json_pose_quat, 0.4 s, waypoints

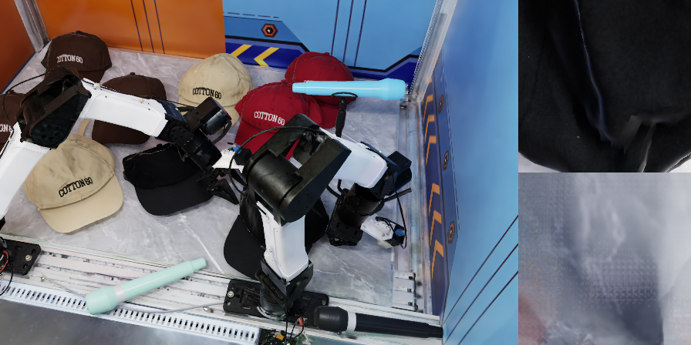R 185 -410 24, 13 19 -97, -98 18 -10, 46. L 261 -175 16, -23 -70 -68, -95 30 1, 53. Camera -423 -351 881, 65 12 -75, 19 -98 0
{"right": {"position": [0.185, -0.410, 0.024], "rotation": [0.113, -0.639, 0.760, 0.029], "gripper": 0.046}, "left": {"position": [0.261, -0.175, 0.016], "rotation": [0.326, 0.544, -0.737, 0.233], "gripper": 0.053}}

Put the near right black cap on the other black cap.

{"right": {"rotation": [0.113, -0.638, 0.761, 0.030], "gripper": 0.045}, "left": {"position": [0.261, -0.175, 0.021], "rotation": [0.325, 0.548, -0.735, 0.234]}}
